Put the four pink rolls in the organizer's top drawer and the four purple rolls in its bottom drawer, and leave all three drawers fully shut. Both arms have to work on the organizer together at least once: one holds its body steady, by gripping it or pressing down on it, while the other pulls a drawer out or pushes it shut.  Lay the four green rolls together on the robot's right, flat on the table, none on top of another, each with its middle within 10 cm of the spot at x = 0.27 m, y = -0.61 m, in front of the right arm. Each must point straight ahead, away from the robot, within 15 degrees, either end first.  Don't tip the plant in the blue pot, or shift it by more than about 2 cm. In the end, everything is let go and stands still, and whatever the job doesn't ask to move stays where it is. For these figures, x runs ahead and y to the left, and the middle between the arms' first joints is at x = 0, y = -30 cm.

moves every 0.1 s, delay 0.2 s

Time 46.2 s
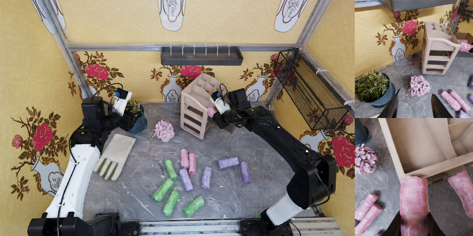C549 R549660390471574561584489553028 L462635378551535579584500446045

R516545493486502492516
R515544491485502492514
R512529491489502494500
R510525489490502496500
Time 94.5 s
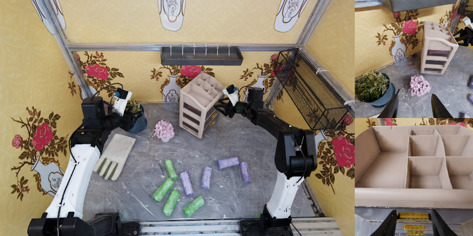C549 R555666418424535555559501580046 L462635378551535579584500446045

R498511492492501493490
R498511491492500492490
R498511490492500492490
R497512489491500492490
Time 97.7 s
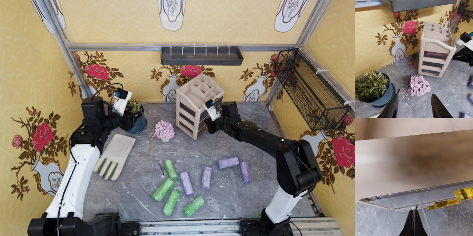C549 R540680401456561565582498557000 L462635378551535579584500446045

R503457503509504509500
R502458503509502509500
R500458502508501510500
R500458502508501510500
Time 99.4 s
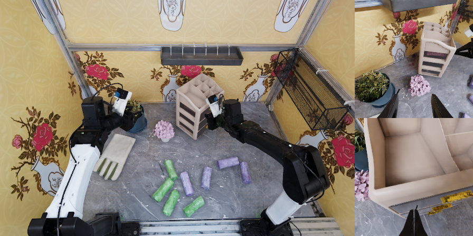C549 R539668400454552572585501553000 L462635378551535579584500446045

R501504500
R508504489499500499516
R514504478499500499516
R521522464500500500526
R525534456502500501515
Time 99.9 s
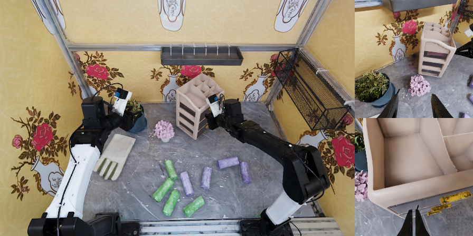C549 R540669400455553572585501553009 L462635378551535579584500446045

R519551465505499502540 L514501506
R512559479509499504533 L529502511500501500500
R505557489511499505523 L552503522499503500500
R503551494512499505507 L565503532499502501500
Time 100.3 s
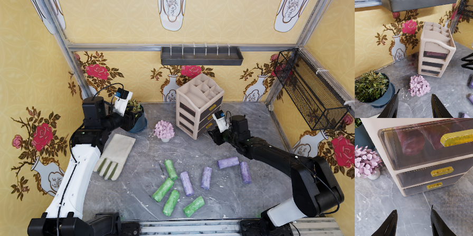C549 R549688386456556570586503551061 L466636378552535578583500444045

R500529499513499505500 L572500539501501500500
R499509503514499506500 L574497541503499500500
R497491505513499505500 L571495541503498499500
R498487503510499504500 L570493542503498499500
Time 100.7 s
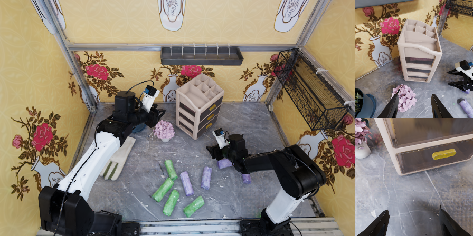C549 R550707383455554571586503552067 L489640385559539571577499437045

R499490499506499503500 L567493540503498499500
R500497496503499501500 L565496537503498499500
R501501494 L562499534502499499495
R501503494 L560501532501499499495
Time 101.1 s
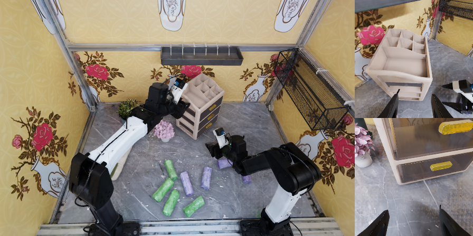C549 R549703385453546576585501552067 L514640397561539569575500434045

R501503494 L548505526499499500500
R500500497 L536511520497499502500
L519515512494498505500
L508516507493498506500
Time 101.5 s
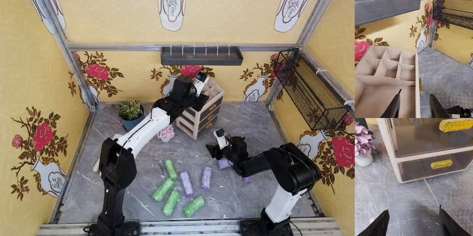C549 R550704384453546575585501553067 L535640406564536568573501431040

L501520504491498508500
L499523502490498509500
L498526502490498509500
L498531501489498510500
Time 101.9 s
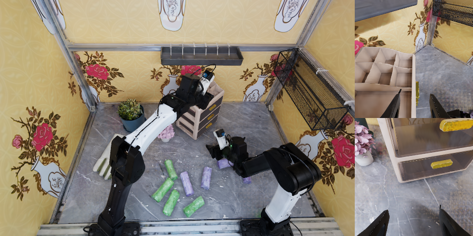C549 R550704384453545576585501553067 L538641408562541566573501431040

L497531500489498510500
L498529500490499510500
L498529499491499509500
L498530499492499508500
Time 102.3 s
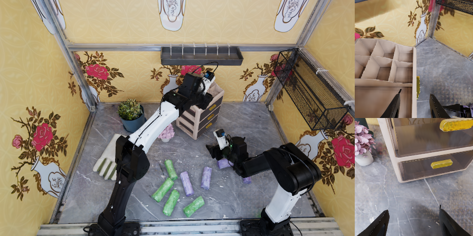C549 R550704384453545576585501553067 L538645408559550563573500432040

L498533499493499508500
L499532500494499507500
L500532501495500506494
L500533501496500506494
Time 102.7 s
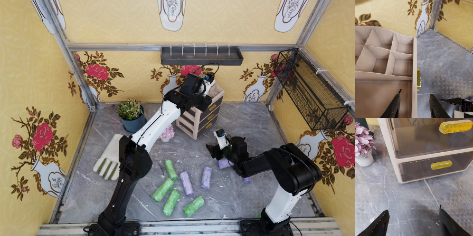C549 R550704384453545576585501553067 L537650408556557560574499432040

L500531501496500506500
L501524502497500504500
L502514503
L502513502
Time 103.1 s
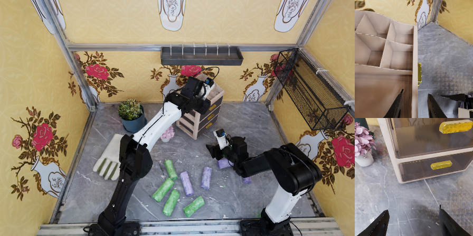C549 R550704384453545576585501553067 L537655407554561558574499432035

L502513502
L502513502
L502512502
L501510502
L500510501
L498509501
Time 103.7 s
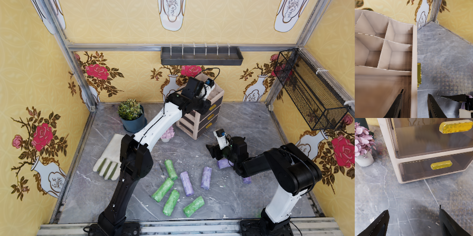C549 R550704384453545576585501553067 L538656408554561558573500432035

L498509500
L498508500
L498508499
L499508499
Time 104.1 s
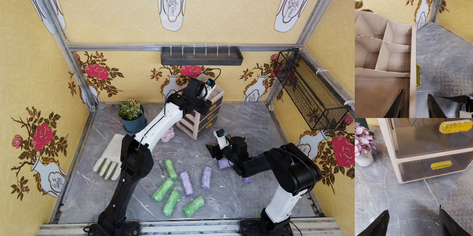C549 R550704384453545576585501553067 L539656408554561559573501432034

L498508499
L499507498
L498507499
L498507499
L498507499
L498507498
L499507498
L499507498
L498507499
L499507499
L499506499
L499506499
L499505499
L499505499
L499505499
L499505499
L499505499
L499505499
L499505499
L499505499
L499505499
L499505499499500501465
L499505499499500501465
L499503499499500500486
L501502498499500500493
L501502498499500500492
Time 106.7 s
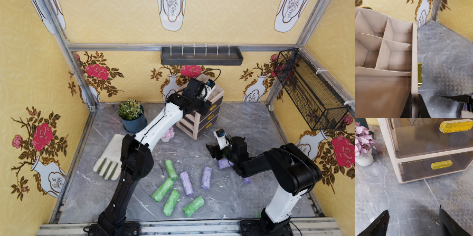C549 R550704384453545576585501553067 L538657408553562558573501432008

L501502498499500500492
L500499497
L499495496499501500492
L498495495500502500492
L497494493500504500492
L495495491500505500492
L494495490500505500492
L493495489499506500492
L492495489499507500492
L491495488499507500492
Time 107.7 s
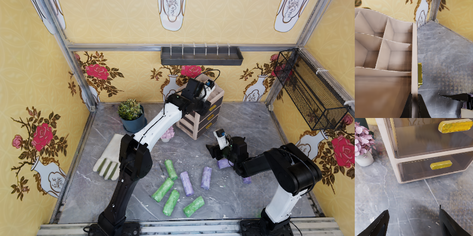C549 R550704384453545576585501553067 L537657407554561558572501431008

L491495487499507500492
L490495487499507500492
L489495487499506501492
L489495487499506501492
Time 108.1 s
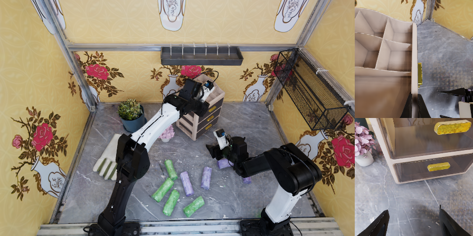C549 R550704384453545576585501553067 L536657405557561555569501427008

L488495487499506501493
L487495486499507501492
L486496485499507501492
L485496485499507501492
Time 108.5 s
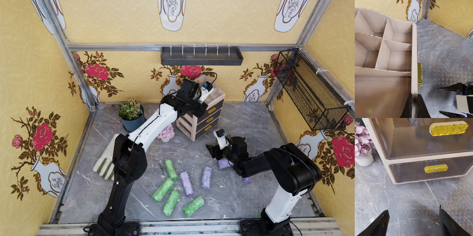C549 R550704384453545576585501553067 L535657404560561552565501424008

L485496485499507501492
L484496485499507501492
L484497485499507502492
L484499485499506502492
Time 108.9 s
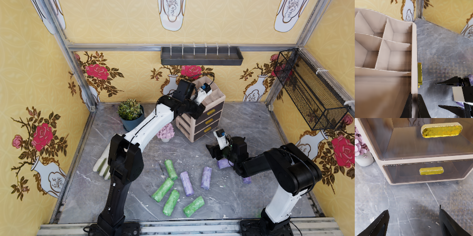C549 R550704384453545576585501553067 L533657401564560548560501420008

L485501486498505502492
L487501489498503502493
L489501491498502502492
L490501492498501503492
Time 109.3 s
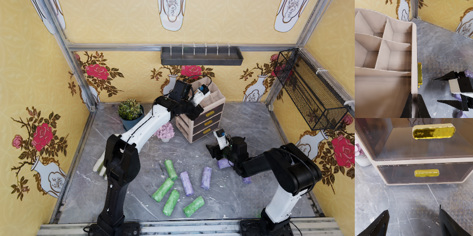C549 R550704384453545576585501553067 L531657399567559545555501417008

L490501492498501503492
L490501492498501503492
L490501492498501503492
L490501492498501503492
L490501492498501503492
L490501492498501503492
L490501492498501503492
L490501492498501503493
L490501492498501503492
L490501492498501502492
L489497492498501502492
L488494491498501503493
L487494490498501503492
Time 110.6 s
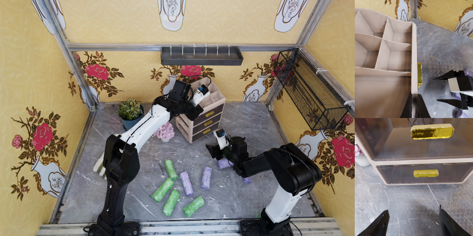C549 R550704384453545576585501553067 L531657399567559544554501416008

L486493489498500503492
L485493489
L484493488
L483493488
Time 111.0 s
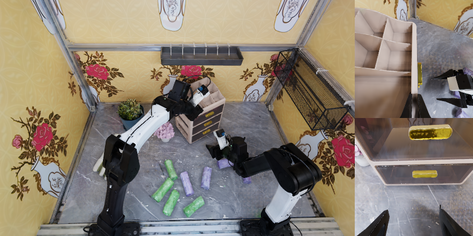C549 R550704384453545576585501553067 L531657398568560543554501416008

L483493488
L484493490
L485493491
L487495492
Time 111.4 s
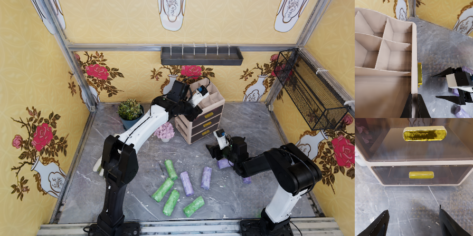C549 R550704384453545576585501553067 L530657397567560543553500415008

L488497493
L489499494
L490502494
L490501494
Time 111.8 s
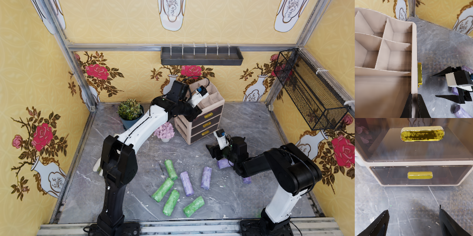C549 R550704384453545576585501553067 L529657397568560543553500415008

L490501495
L490502495
L490502495
L490502495
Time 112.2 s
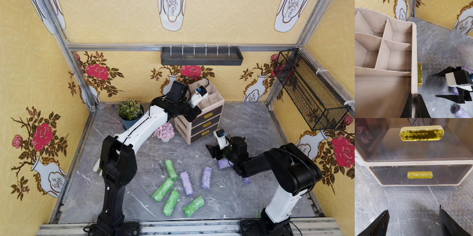C549 R550704384453545576585501553067 L529657397568560543553501415008

L490501495
L490501495
L490502495
L490501495
L491502495
L491502495
L491502495
L491501495
R498501508501500501500 L492502496
R495502515503500502500 L493502496
R491502526505500503500 L494502497
R488501534507500505500 L495503498
R488496533508500505500 L496503498
R489493529508500505500 L497503499
R490492525506500504500 L497503499
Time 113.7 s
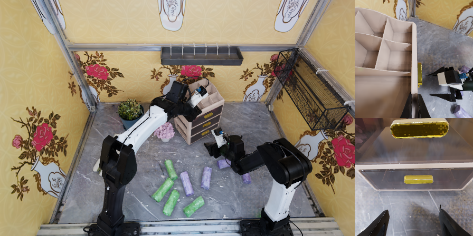C549 R548707390452544576585501553067 L529657397568560543553501415008

R489493523504500503500 L497503499
R489495521502500503500 L496503499
R489498520 L496503499
R493504514 L496503498
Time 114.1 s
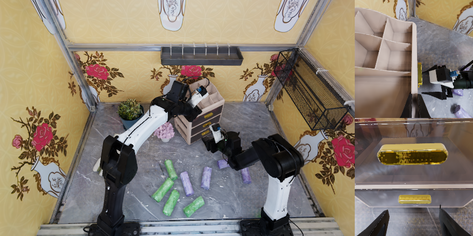C549 R545704397451538579585500552067 L529657397568560543553500415008

R495508507 L496503498
R497510503 L496503499
R497509502 L496503499
R498509502 L496503498
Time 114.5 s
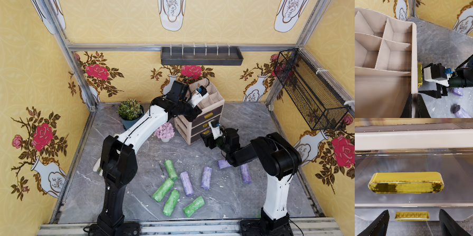C549 R544702401451535580585500552067 L529657397568560543553500415008

R497509502 L496503498
R497507502 L496503498
R498503502 L496503498
L496503498
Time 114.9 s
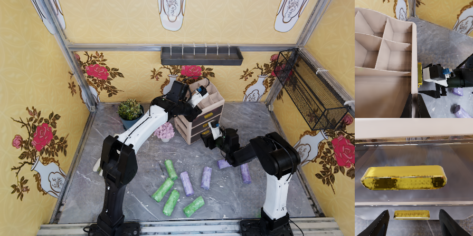C549 R544704401451537579585501552067 L529657397568560543553500415008

R499499501 L496503498
R499498501 L496503498
R499498501 L496503498
R499498501 L496503498
R499498501 L496503498
L496503498
L496503498
L496503498
L496503498
R500499501501500500460 L496503498
R500499501501500500460 L496503498
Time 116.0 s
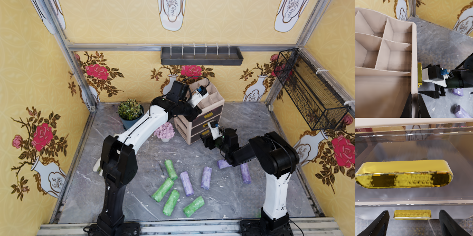C549 R543705401451538579585502552067 L529657397567560543554500416008

R500499500501500499460 L496503498
R501499500501500499460 L496503498
R501499500501500499460 L496503498
R501499500501500499460 L496503498
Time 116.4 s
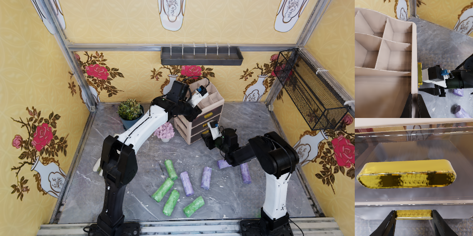C549 R543705401451538578585502552047 L529657397567560543554501416008

R509499487 L496503498
R518499474499500498490 L496503498
R527499459498500497490 L496503498
R531499450496500496490 L496503498
R531499450496499496490 L497503498
